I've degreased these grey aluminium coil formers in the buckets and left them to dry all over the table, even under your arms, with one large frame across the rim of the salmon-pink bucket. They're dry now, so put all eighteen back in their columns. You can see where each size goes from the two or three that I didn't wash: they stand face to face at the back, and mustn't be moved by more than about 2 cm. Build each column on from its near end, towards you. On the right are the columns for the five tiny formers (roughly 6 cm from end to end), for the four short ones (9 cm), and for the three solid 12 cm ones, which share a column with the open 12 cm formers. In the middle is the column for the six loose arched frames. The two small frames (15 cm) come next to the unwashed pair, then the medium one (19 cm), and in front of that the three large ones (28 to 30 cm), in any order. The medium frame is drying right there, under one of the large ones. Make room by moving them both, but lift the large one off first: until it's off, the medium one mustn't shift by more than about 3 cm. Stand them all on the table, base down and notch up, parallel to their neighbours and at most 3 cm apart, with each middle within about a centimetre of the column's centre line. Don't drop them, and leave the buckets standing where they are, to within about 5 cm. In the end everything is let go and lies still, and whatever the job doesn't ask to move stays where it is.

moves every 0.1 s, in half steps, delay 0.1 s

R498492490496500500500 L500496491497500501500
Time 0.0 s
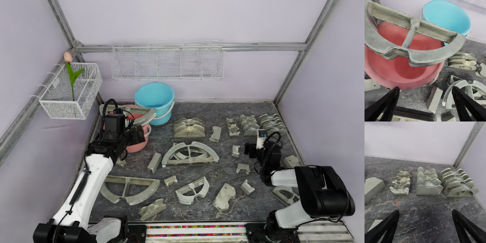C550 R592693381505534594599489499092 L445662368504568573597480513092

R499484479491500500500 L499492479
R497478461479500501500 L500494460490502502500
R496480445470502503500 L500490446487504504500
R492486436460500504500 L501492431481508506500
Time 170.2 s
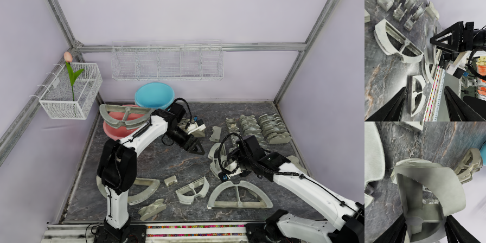C550 R554685349480584550445448565060 L519673351576559472532429437066

R442490513522480509490 L504534488479496494500
R447490512521482508490 L503532490480496495500
R457492514518486509490 L504534493483498498500
R463490515518490509490 L505536494487498500500
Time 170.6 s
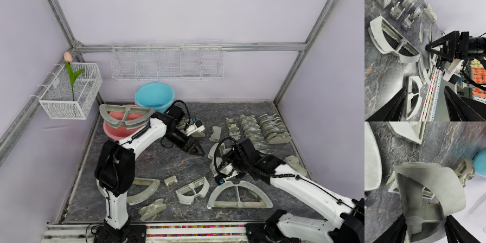C550 R548687347475582551440446559060 L519674349578555472531425441066

R465492516515490510490 L505538494487500503500
R466492514513492509490 L506540492487502503500
R468492515513492509490 L506540492487502503500
R467492513513492509490 L505542489487502504500
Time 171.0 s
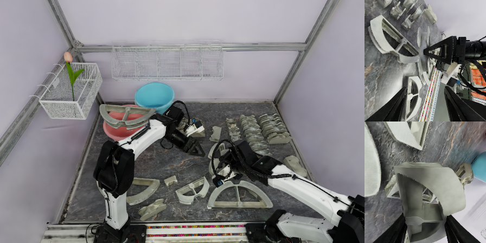C550 R546689347474582550438446557060 L519674349579555472532425442066

R470492512513492509490 L506544487487502504500
R473488513515494510490 L506540487487502504500
R478484518515494510490 L507538490489502504500
R479482519515496510490 L505534494489502504500
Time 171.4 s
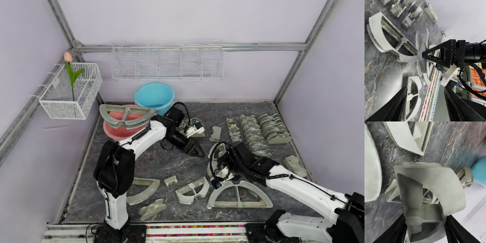C550 R544690346473583549437446556060 L520676348579555472532424443066

R479480519515496510490 L504534493489502504500
R481480520515496510490 L504534493489502504500
R482480518513496509490 L504534493489504504500
R483480516513496509490 L503532495489502504500
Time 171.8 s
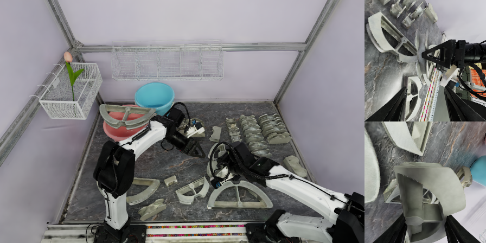C550 R544690346472582550437445555060 L520676348579555472532424443066

R484482514512498508490 L502530496492502503500
R488486510508498506490 L502528496492502503500
R493488505504500504490 L501520498493502501500
R498492504 L503510499
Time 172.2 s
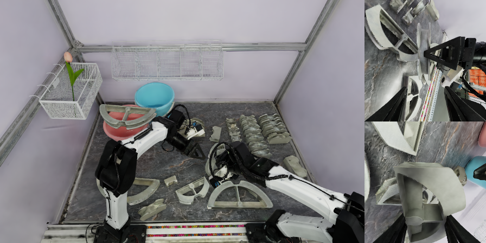C550 R542689348470579553437442552060 L520679348578555470533423445066

R499494502
R500494500 L500496500
R500494500 L500496500
R500496500
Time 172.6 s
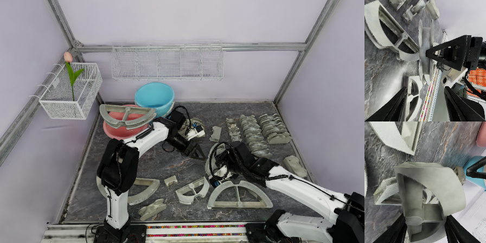C550 R541688348469578554438441551060 L520680347578554468533422446066

hold
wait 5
L514508503501498498500
L529516505503498495500
L529518505
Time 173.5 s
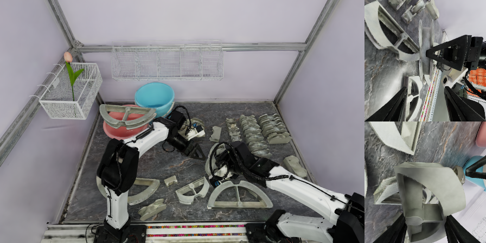C550 R542688348469578554438440551060 L521680347578554469532422446066

L531524500
L529526501500496500500
L530528499
L527528500
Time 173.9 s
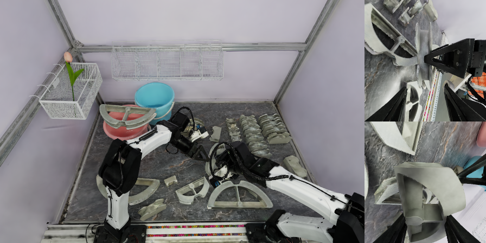C550 R542688348469579553438441551060 L525682346579553469530422445066

R499496502 L522528504500494504500
L515526501500494504500
L512524499500496504500
L509522496
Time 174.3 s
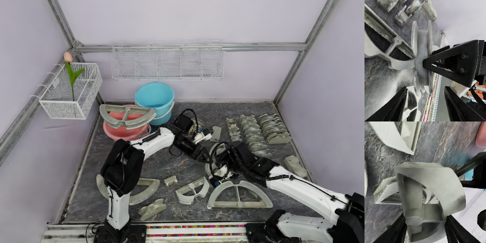C550 R541688348469578554438440551060 L529684345579552468529422445066

L509518496500498504500
L505518498500498504478
L504514502500498504478
L502514505501498503488
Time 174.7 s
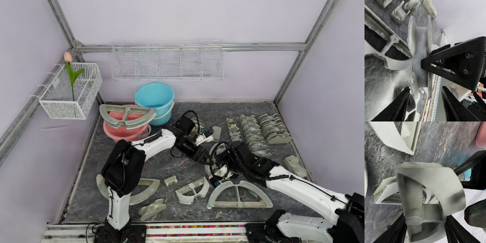C550 R542688348469578554438440551060 L530685343579552467529421445051

L502514505
L502514505
L502516505
L500514504
L498512504
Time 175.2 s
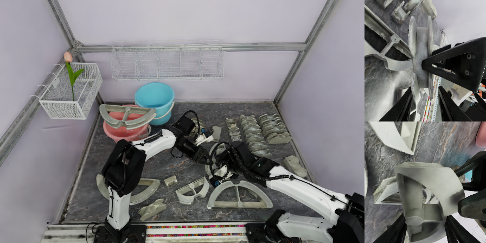C550 R541688348469578554438440551060 L530685344579552468529421445045

L499508502
L499504502
hold
hold
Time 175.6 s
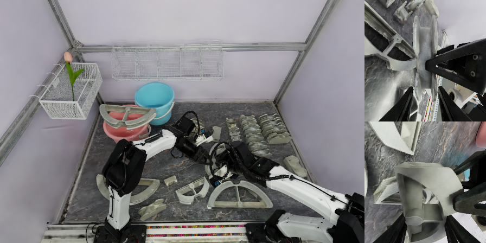C550 R541688348469578554438440551060 L530686344579553468530422445045

hold
L501500498499500502460
L501500498499500502460
L503494499501500498471
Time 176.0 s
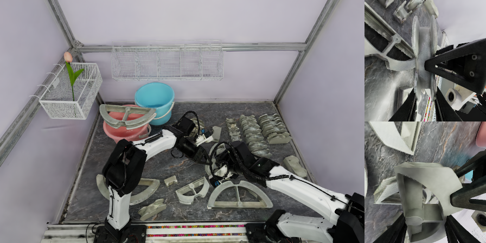C550 R542688348469578554438440551060 L530686344579552468530421446030

L504486502504500496471
R499500502502500501528 L505480503506502492471
R499500502502500501528 L510472503507502490490
R500500500502500501525 L510472503507502490490
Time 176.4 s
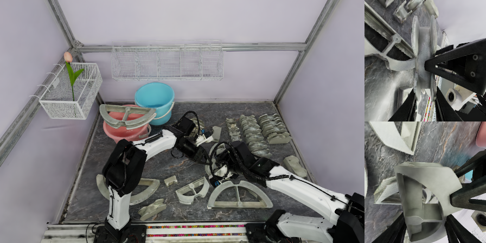C550 R541687349468578554438440551073 L530686344579553468531422446031

R503510495 L511466501504504487490
R509510487494500495500 L511466501505504485490
R513504482494500495500 L510468503505504485490
R520492470492500494500 L502476514507506486490
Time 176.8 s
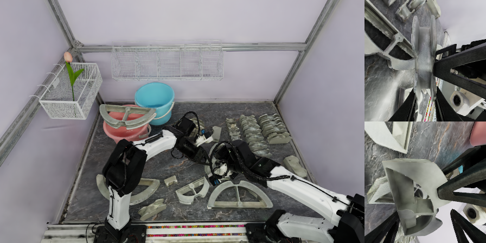C550 R541685349467576556440437549086 L530687344578554469532422446031

R526478462492500494500 L496482525509506487490
R523474449484504492500 L484486541514510494490
R522480437475508492500 L473480558521512497490
R505498436461512489500 L465470574536516504490
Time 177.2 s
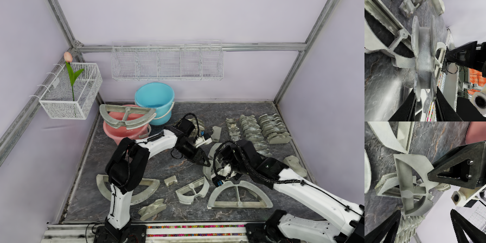C550 R542679345466576555440437550086 L528691346576556467533423445031

R496514436452516489500 L458466575545520509490
R482526446448518487500 L458468571547524514490
R475536452447520485500 L457472568547526517490
R470538453448520483500 L456476565544528520490
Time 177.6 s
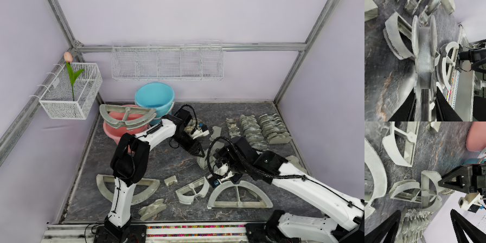C550 R538676340469584544443447563086 L522691358568569474535438430031

R465538453451520482500 L453476562544530520490
R465538453453520481500 L451472558543532521490
R466542452455520478500 L449470553542532523490
R469544451458520477500 L446468549539534524490
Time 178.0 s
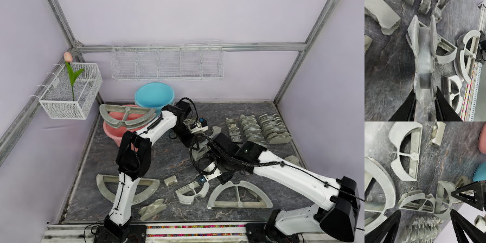C550 R530678337475592530446461574086 L517692368557580480533456416031

R471546450459520475500 L444468546537536525490
R474548449462520474500 L438468543534538526490
R475550447462520472500 L433470540530538529490
R477554448466520470500 L431472539530538529490
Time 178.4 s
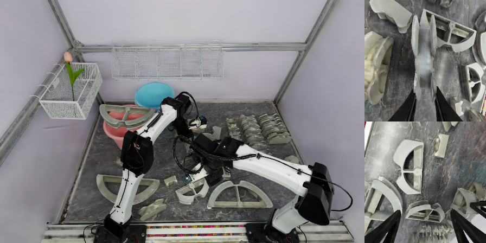C550 R519682333483597516451478584086 L509690377539591489521479404030

R478556446469518469500 L432472538529538528490
R495546457475514474500 L450474524520530519490
R500544464481510479500 L466484528517522511490
R504542473486508484500 L481494529513514504490
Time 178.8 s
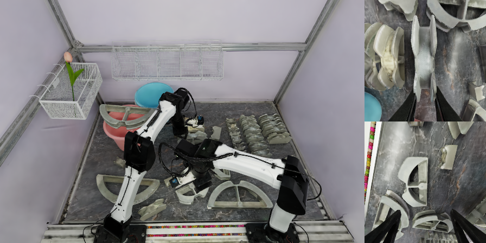C550 R512688328492599507456490589086 L501690383526597496507494400030

R498542477487504485500 L488500532513510500490
R496542478489502486500 L495496533515506496490
R503540481489500486500 L496492527512504495490
R509534482491500487500 L498492521508502493490
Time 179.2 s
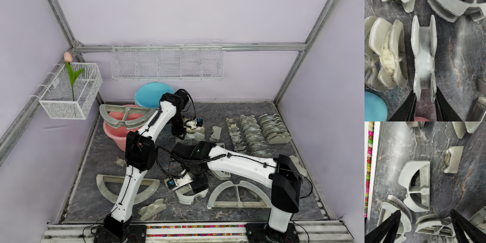C550 R510692327494600505458494591086 L499693386521598498502497400030

R513532484491498487500 L498494513504500493490
R515534483491498487500 L497498510502498492490
R518538482491496487500 L496504507499498493490
R519540480492496485500 L498502508499498493490
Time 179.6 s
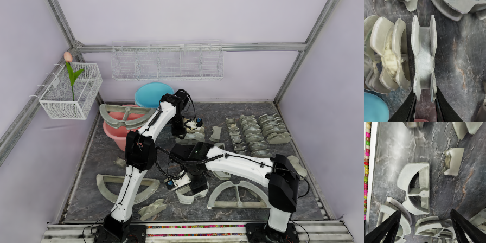C550 R509693327494600505459493591086 L499695387521598498502498400030

R522538478490496484500 L500492509502498492490
R527538478490496484500 L501488507502498492490
R529536479488496483500 L502484505502498492490
R529534479488496483500 L502482505502498492490
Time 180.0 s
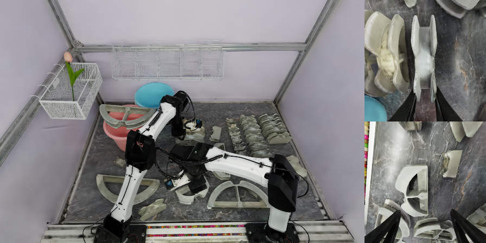C550 R508694327493600505459493591086 L499697387521598498502497400030

R529532479490496484500 L502480505502498492490
R529532479490496484500 L500480504502498492490
R526530479490496484500 L501482503502500492490
R519518485493496487500 L503482504502500492490
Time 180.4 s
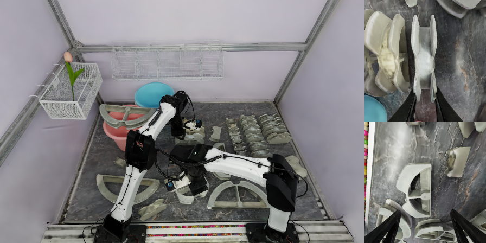C550 R510697326496600503458496591086 L499697388522598498503497400030

R512508490495496493500 L504482500501500494490
R508500493 L505484498
R504498497 L505484498
L504484500
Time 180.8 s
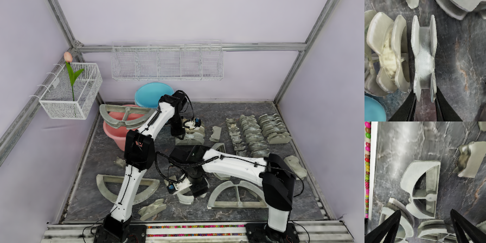C550 R511699325501600500457500590086 L499697388524597498503497400030

L502486501
L502486501
L502490501
L500492500
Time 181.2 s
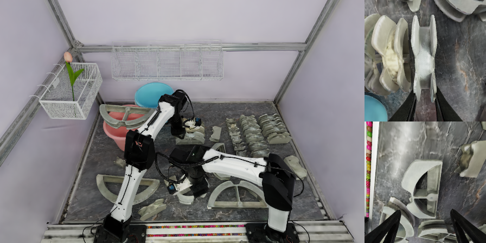C550 R512699324501600500457501590086 L499696388525597498503497400030

L500492500
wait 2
R496512500503502504500 L502502505504500500490
R491526500504502506500 L503504513507500499490
R491538500504502506500 L502510510
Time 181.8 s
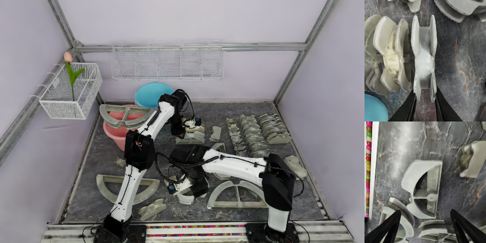C550 R512699324501600500456501590086 L499696388525597499503498400030

R487538503504502506500 L500514509
R486532506505502507500 L499516506
R486530506504502506500 L499514506
R488530505 L499512506
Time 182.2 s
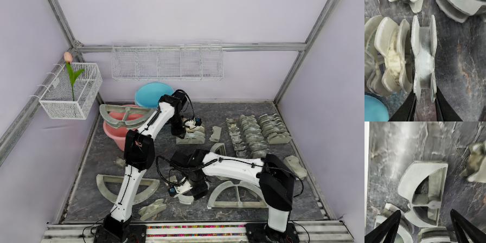C550 R512704324500600501456499590086 L500697389526597500503499400030

R492528503 L496514503
R497528501500502500500 L496516500
R501528498 L496518500
R501526498499502497500 L496514500499500502490
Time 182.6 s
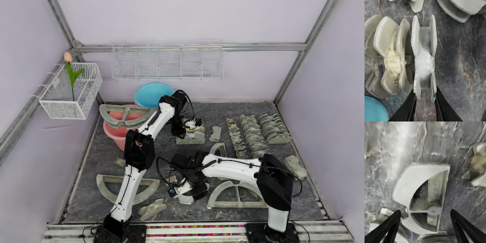C550 R511707324499600501456499590086 L500698389526597500503499400030

R501522498499502497488 L496508503
R498516499501502498488 L496506503
R498512499500502500493 L496506503
R498512499 L496506503
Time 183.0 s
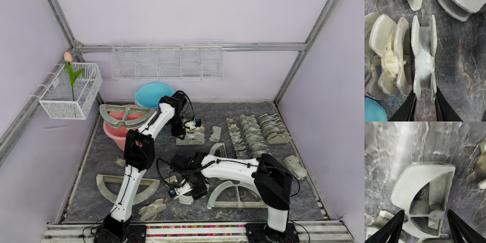C550 R512709324500600501456499590075 L500699389525597500503499400030

R500512500 L496506503
R500510500 L496506503
R500508500 L496506503
R497506501 L495506502
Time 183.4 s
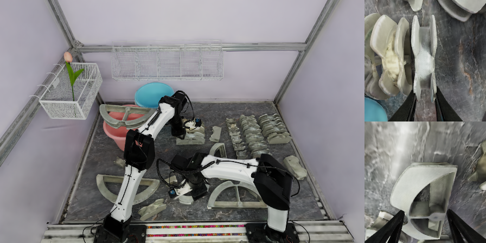C550 R512709324500600501456499590075 L500698389526597500503499400030

R497504501 L496504500
L496502500
hold
hold
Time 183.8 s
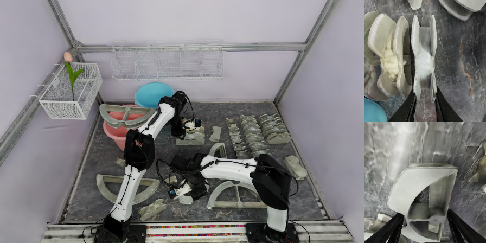C550 R512710324500600501457499590075 L499699389525597500503499400030

hold
hold
R500498500500500500460 L499500502500500500515
R500498500500500500460 L499500502500500500515
R497496501502500501460 L500500500500500500514
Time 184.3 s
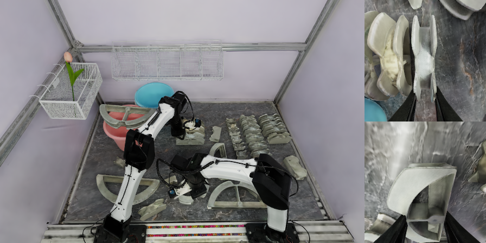C550 R511710324500600501457499590059 L499699390525597500503499400037

R496492503501500503460
R496470503503500504460 L495496497
R494450504 L493486496
R505424498 L486464493
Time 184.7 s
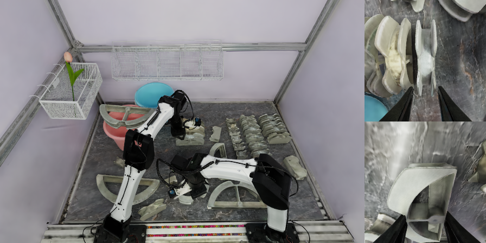C550 R511710324500600501457499590059 L499698390526597501503501400044

R516400495501502503490 L482448487496504500500
R537398489500506504490 L479444476496510498500
R553404484499508506490 L479440467497516496500
R560420487498514508490 L488444470507522490505
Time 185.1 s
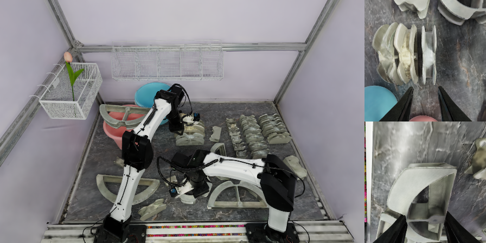C550 R514702322501600499458501591059 L497688391528596504501504400044

R563440491496518507490 L501440480518528482505
R572450504495528506490 L504440473527534478510
R572450516496536509490 L508442475533538474507
R571444529498544513490 L504452469535538475510
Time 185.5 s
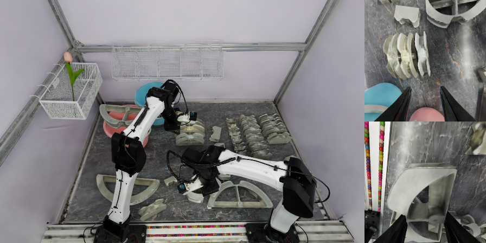C550 R523695322499600497466502594059 L495677385535593508490512401054

R566442538498548517490 L506456470537540476507
R562446542498552517490 L506466465538540479508
R556452544497552519490 L507472463538540479500
R548456542496552518490 L506480461537538480500
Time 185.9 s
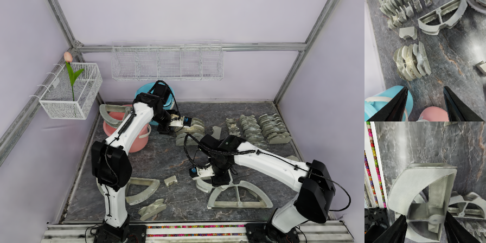C550 R534688329492600497492502600059 L493669377547587516475531408064

R538456539495550520490 L506482461538538481500
R520458537491550522490 L506488461540536482500
R504454536488548528490 L506492461539536484500
R481452538485546530490 L506498461539534484500
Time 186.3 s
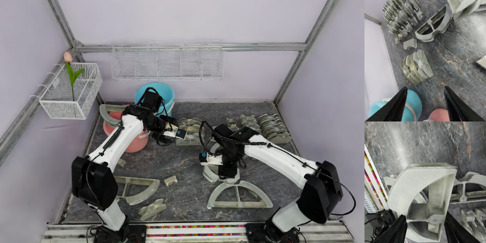C550 R542686335486599494519508598059 L492665368557579522463549421065

R464454540479544532490 L506500461541534485500
R445468539470538532490 L507508459540532487500
R432476538466536532490 L508510457543532486500
R422484535464530531490 L511516456545532487500
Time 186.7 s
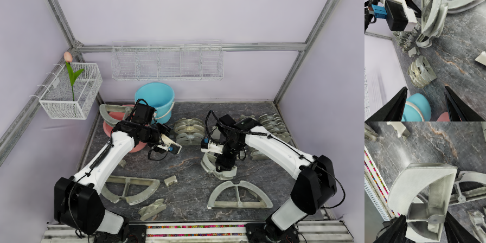C550 R538684342473595488537522590059 L491665359566570527456566439065

R415486531464526531490 L513524457544530488500
R436480521474520525490 L513516478531522491500
R441484515478514522490 L520522487526516493500
R445482511481510520490 L525528495519512494500
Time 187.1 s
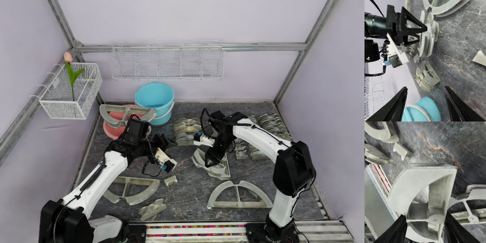C550 R528687346463590475545540580059 L490667351573561532453578459065

R444484514484508519490 L524540487513510496500
R452486512485506517490 L523532489511508496500
R459484506488504514490 L522526496506506496500
R464480504493502514490 L521524499
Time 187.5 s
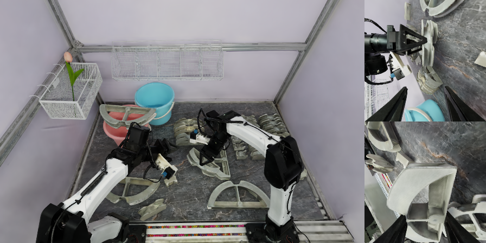C550 R522690349459586470547549574059 L492671348575557533453581466065

R469478504496502513490 L520528501497502501500
R471480504496500513490 L518532500495502502500
R472480506496500512490 L517534502492500503500
R472482506496500512490 L515540501489498504500
